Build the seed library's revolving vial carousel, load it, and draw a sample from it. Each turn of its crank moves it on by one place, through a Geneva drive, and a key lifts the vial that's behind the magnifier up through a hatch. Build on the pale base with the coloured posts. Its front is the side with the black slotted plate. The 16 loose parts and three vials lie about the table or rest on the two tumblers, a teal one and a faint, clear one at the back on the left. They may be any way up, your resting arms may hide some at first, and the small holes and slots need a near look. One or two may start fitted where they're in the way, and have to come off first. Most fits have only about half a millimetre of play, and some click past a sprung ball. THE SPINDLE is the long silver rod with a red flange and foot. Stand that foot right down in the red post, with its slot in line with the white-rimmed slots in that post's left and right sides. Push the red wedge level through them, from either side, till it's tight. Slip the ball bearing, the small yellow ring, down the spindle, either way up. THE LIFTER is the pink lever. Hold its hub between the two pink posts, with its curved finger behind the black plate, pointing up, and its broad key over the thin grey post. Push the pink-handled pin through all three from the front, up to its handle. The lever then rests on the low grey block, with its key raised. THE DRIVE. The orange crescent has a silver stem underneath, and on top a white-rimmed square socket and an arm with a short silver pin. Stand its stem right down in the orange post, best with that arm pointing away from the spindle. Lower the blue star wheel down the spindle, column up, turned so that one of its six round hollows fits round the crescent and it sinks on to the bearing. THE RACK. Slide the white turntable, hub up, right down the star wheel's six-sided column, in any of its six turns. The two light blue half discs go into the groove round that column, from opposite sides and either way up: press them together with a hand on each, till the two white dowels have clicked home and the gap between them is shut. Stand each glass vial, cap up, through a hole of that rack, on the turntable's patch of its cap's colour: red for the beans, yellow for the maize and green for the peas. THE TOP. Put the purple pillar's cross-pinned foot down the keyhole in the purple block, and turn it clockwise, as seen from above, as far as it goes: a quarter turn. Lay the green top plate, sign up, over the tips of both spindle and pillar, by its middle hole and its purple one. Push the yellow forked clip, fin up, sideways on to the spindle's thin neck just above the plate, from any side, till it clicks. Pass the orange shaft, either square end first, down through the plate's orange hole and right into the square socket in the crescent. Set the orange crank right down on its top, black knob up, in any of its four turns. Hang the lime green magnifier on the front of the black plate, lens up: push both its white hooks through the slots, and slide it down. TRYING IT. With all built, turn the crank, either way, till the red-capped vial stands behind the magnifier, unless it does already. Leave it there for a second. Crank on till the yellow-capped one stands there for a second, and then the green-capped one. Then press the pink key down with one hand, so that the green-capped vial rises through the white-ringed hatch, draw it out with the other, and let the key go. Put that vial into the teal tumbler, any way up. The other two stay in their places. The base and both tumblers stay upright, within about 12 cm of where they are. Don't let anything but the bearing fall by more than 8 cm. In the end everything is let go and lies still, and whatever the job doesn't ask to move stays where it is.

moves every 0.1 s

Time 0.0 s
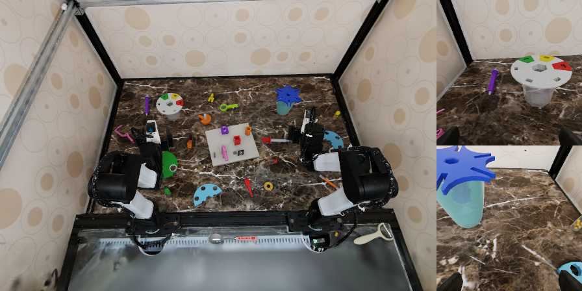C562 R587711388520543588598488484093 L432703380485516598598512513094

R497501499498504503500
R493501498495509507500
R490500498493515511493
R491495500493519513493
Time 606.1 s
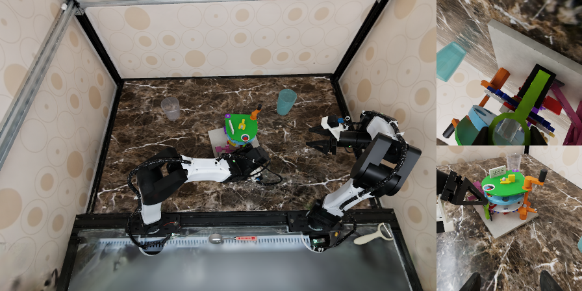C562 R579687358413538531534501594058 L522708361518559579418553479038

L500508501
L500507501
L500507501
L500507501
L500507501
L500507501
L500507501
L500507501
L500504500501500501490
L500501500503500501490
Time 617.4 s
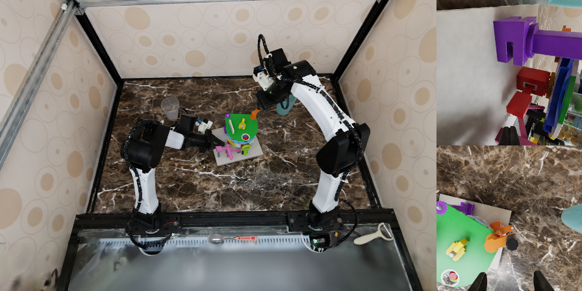C562 R538678391481593533588501547046 L502721371590542508542409506000

L504501504
L503501502
L502499501
hold
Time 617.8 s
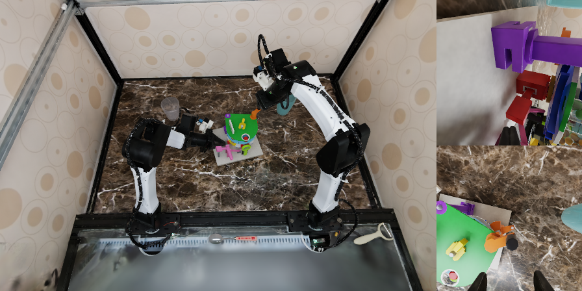C562 R538678391482593532588501547046 L503721372591542508541409505000

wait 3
L503500501
L506499501
L507499501
L507500501
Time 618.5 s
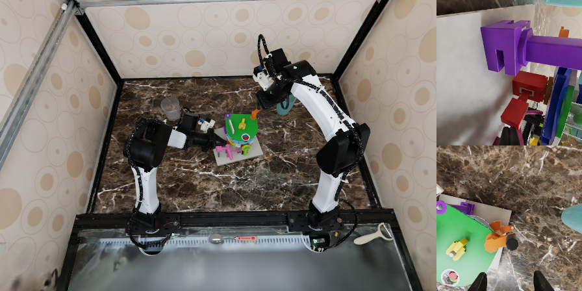C562 R538678391482593532588501547046 L505721372591541507541409505000

L506500502
L505500503
L506500503
L507500503
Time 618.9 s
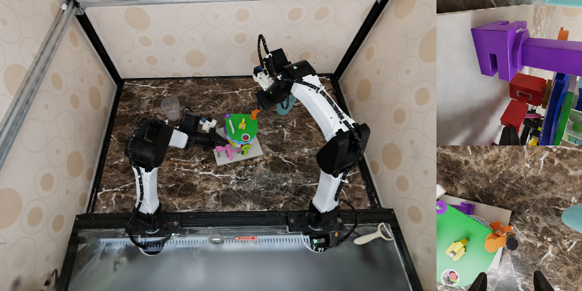C562 R538678391482593532588501547046 L507721372591541507541409506000

L507500503
L505500502
L504499502
L504499502
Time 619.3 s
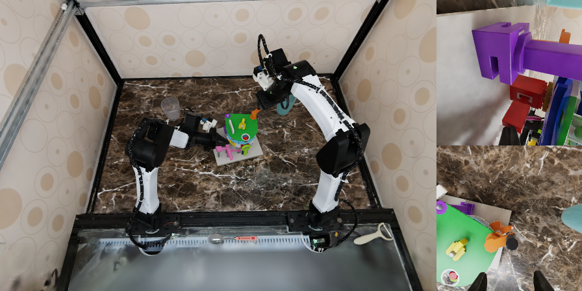C562 R538678391482593532588501547046 L507721372591542507541409507000

L504499501
L504499501
L504499501
L504499501
L500500500500500500500
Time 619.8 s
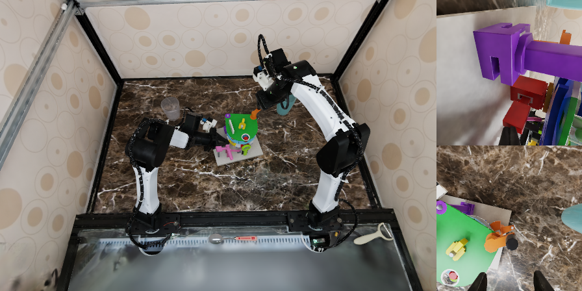C562 R538678391482593532588501547046 L507721372590542508542409507000

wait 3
R498509505 L496500499
R496516508 L493499498
R495517510 L492499498
R494517513 L488497497
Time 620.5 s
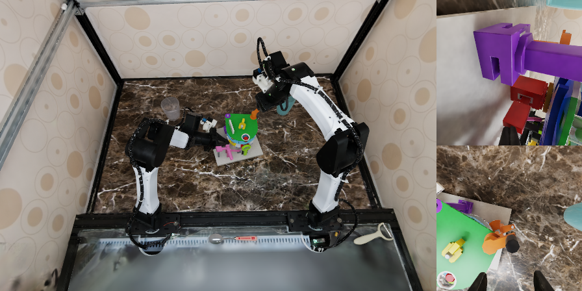C562 R538681391482593531588501547046 L507721372590542508542409507000

R493517515 L485496496
R493519514 L484495495
R494520513 L483494494
R495517512 L486493493
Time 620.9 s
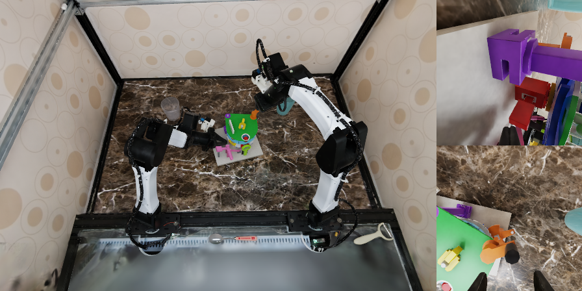C562 R538683392481593533588501547046 L505722373590543509542410507000

R495517511 L487491492
R495517511 L487491491
R495519511 L486490491
R495520511 L486490491
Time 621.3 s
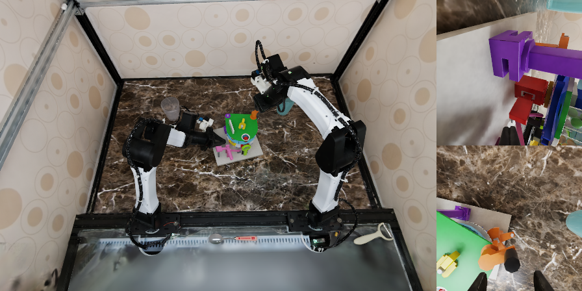C562 R537685393481593533588501547046 L503721373590543509542410506000

R495518510 L488492490
R496515509 L490493490
R496512508 L491494489
R497511508 L491494490
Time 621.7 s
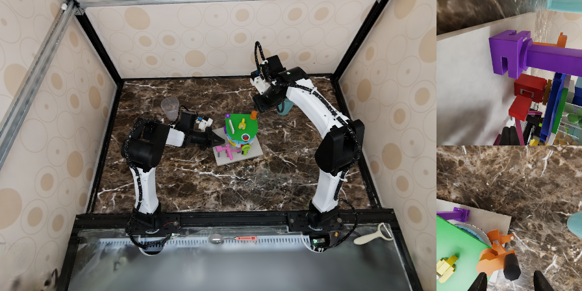C562 R537686394481593533588501547046 L502721373590543509542410506000

R497511507 L491494490
R497512507 L491494491
R497510506 L493494493
R498505504 L497497496
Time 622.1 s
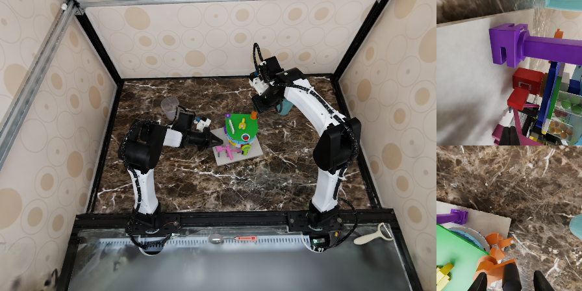C562 R536689395482593532588501547046 L500719372590542508542409506000

R499501502 L499500497
L500502498
hold
hold
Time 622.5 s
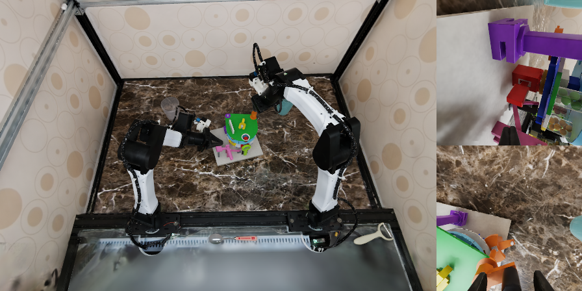C562 R536690396481593533588501547046 L500719371591542507541409507000

hold
hold
R501499500500500500464
R500499500500500500464
R500499500500500500481
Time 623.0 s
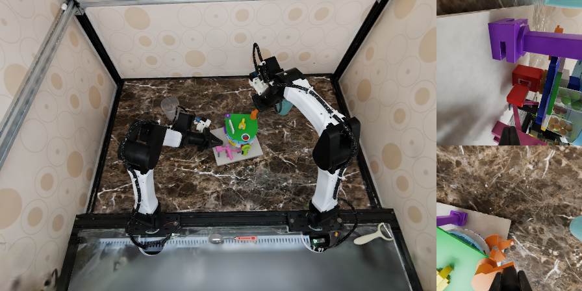C562 R536690396481593533588501547016 L500719371591542507541409507000

R500499499500500500494
R500499499500500500494
R500499499500500500494
R501499499500500500504
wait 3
R504500492
R508501485
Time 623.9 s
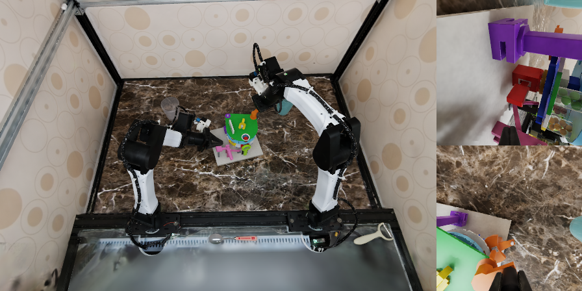C562 R536690396481592533588501547016 L500719371591542507541409507000

R508501477
R506501472
R498501472
R492501473
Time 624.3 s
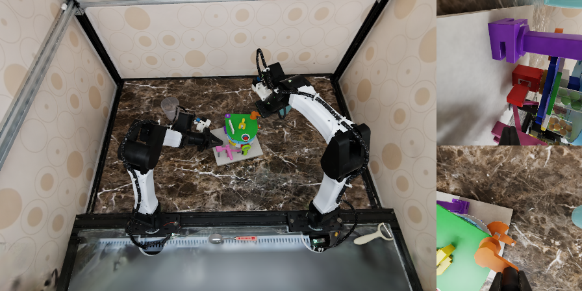C562 R538689388481592533588501547016 L500719371591542507541409507000

R486501478
R485502482
R484502488
R484502491
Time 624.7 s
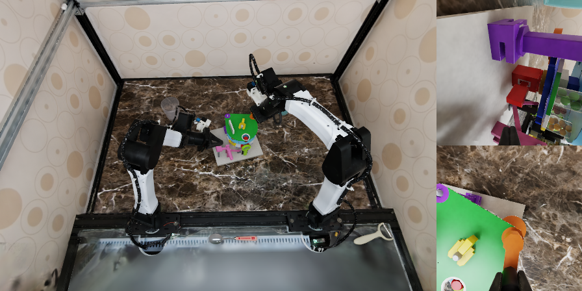C562 R532689383480592533588501548015 L500719371591542507541409507000

R485502495
R485502499
R485502504
R483501507
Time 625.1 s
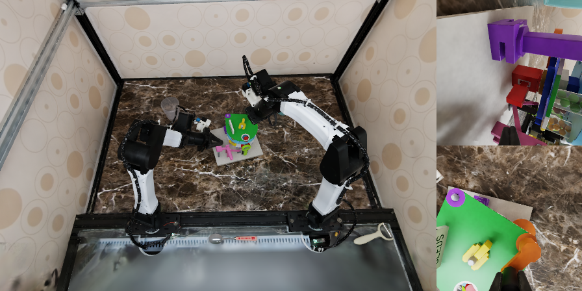C562 R528689383481592533588501548015 L500719371591542507541409507000

R485501509
R487501510
R489501512
R490501514
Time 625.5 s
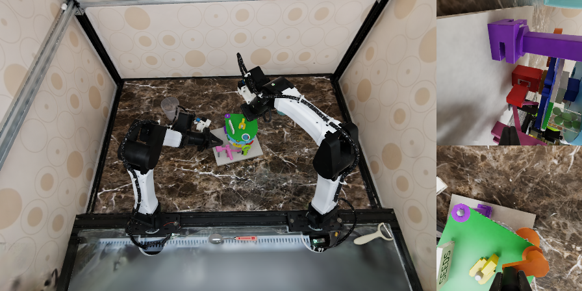C562 R524689386481593533588501548015 L500719371591542507541409507000

R493501515
R496501516
R500501517
R501501516
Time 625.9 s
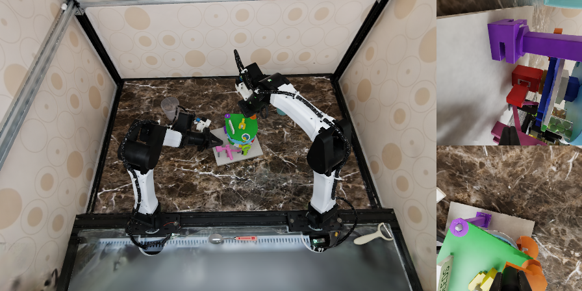C562 R523689391482593533588501547015 L500719371591542507541409507000

R503501515
R502501510
R503501508
R504501507
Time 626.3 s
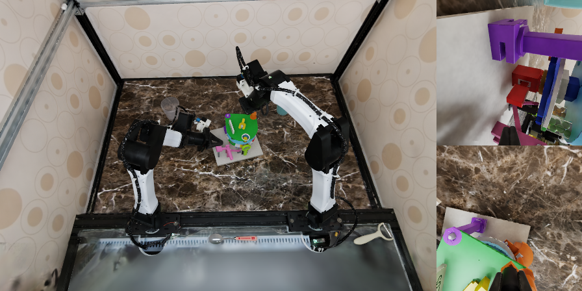C562 R524689394482592534589501546015 L500719371591542507541409507000

R505501507
R506501508
R505501507
R503501505
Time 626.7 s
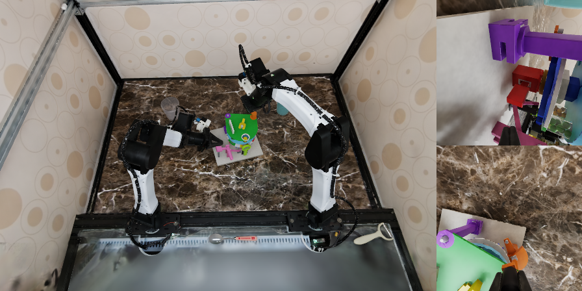C562 R526689396482592534589501546015 L500719371591542507541409507000

R501501503
hold
hold
hold
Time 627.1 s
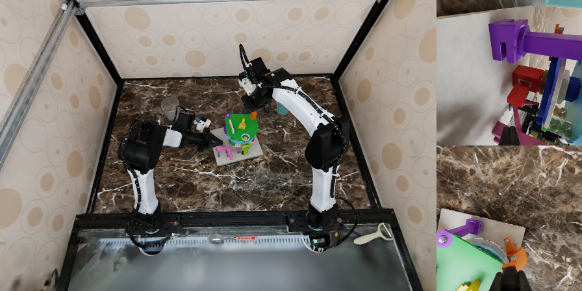C562 R526689396482592533589501546015 L500719371591542507541409507000

R499501502
hold
hold
hold
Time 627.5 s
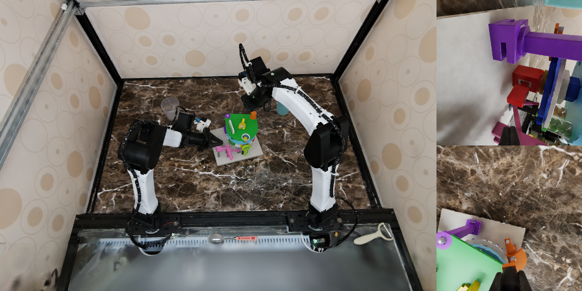C562 R526689396481593533588501547015 L500719371591542507541409507000

hold
hold
R508501502
R515501504
R522501502
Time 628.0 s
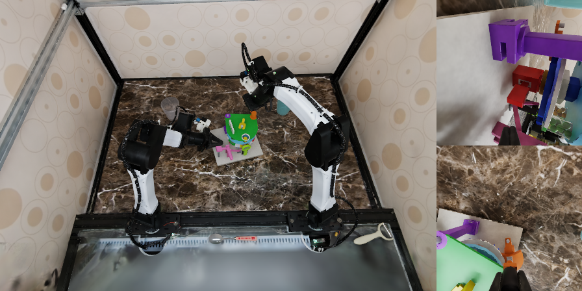C562 R528689398481593533588501547015 L500719371591542507541409507000

R524501497
R522501488
R521501483
R516501478
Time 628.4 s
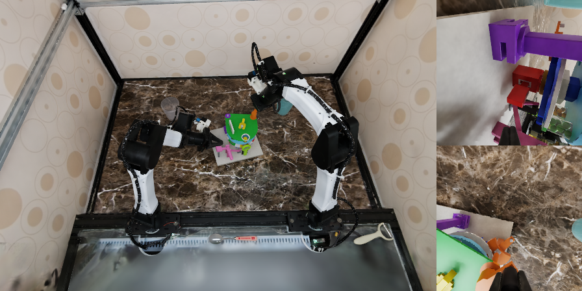C562 R535689396481592533589502546015 L500719371591542507541409507000

R513502474
R506502472
R501502470
R494502472
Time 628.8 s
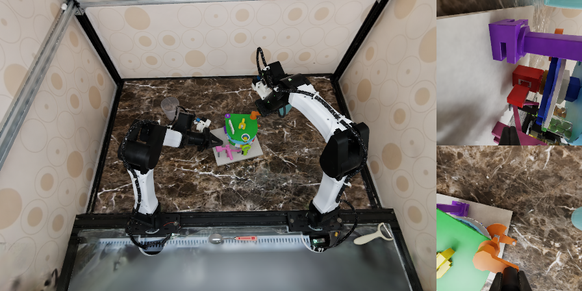C562 R538689390481592533588502547015 L500719371591542507541409507000

R488502473
R485502478
R483502482
R482502487
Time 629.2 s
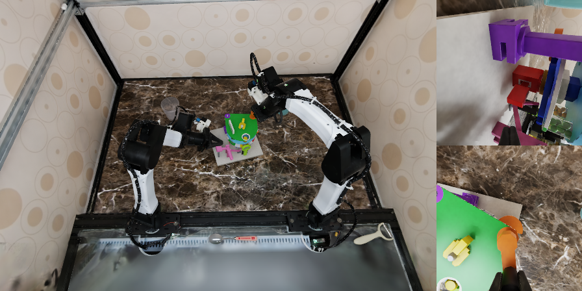C562 R534689385482593532588501548015 L500719371591542507541409507000

R483502491
R485502496
R485502500500503500500
R485502504500503500500
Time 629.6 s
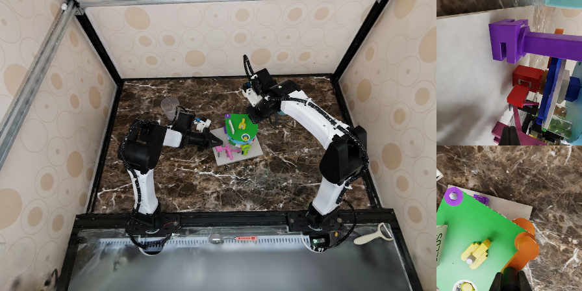C562 R528689383480593532587502549015 L500719371591542507541409507000

R484502506
R487502507
R489501508
R492502510
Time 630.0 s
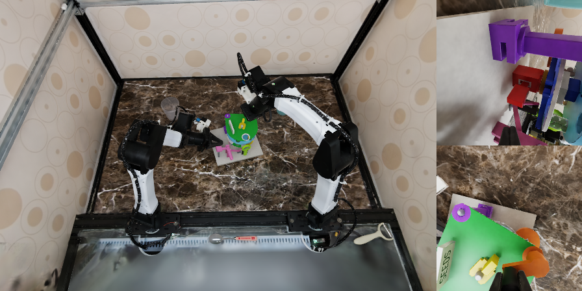C562 R524689386480593532588502548015 L500719371591542507541409507000

R493501511
R495501512
R498501513
R501501514
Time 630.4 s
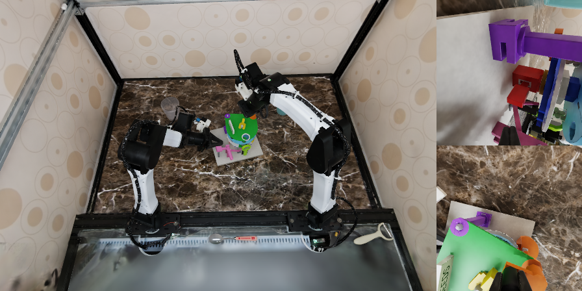C562 R523689390482593532588501548015 L500719371591542507541409507000

R502501513
R503501511
R503500506
R503501504
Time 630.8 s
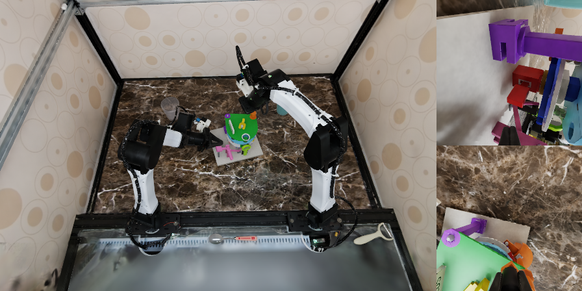C562 R524689394482593533588501547015 L500719371591542507541409507000

R504501504
R505500505
R507501506
R505501504
